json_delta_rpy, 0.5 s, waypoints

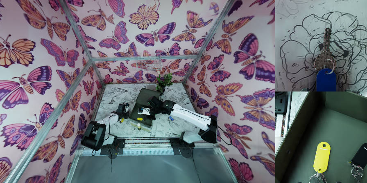R 161 27 209, -2 60 -80, 100 3 -1, 36. L 271 208 22, 44 -21 -87, -43 -90 0, 35. Camera -113 69 877, 63 1 -77, -1 -100 -3

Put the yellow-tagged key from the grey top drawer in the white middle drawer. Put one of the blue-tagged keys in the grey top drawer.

{"right": {"position": {"x": 11.7, "y": 18.5, "z": -10.4}, "rotation": {"roll": -14.4, "pitch": -0.7, "yaw": -11.3}, "grip": 0.39}, "left": {"position": {"x": 0.1, "y": 0.0, "z": 0.2}, "rotation": {"roll": 0.0, "pitch": 0.0, "yaw": -0.1}, "grip": 0.39}}
